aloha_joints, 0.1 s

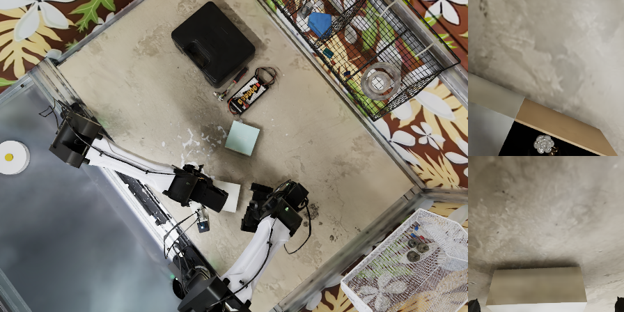R joints 6 103 68 -66 -17 57, 265 -225 61, -21 27 -94, -80 -60 1, 94. L joints -65 124 93 -50 10 49, 162 -111 34, -11 -21 -97, -90 43 1, 21. Camera 278 -135 924, 6 7 -100, 77 -63 0
[-1.138, 2.167, 1.631, -0.878, 0.182, 0.853, 0.22, 0.103, 1.789, 1.187, -1.145, -0.295, 1.002, 0.99]

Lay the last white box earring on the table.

[-1.138, 2.167, 1.631, -0.878, 0.182, 0.853, 0.17, 0.103, 1.789, 1.187, -1.145, -0.295, 1.002, 1.00]
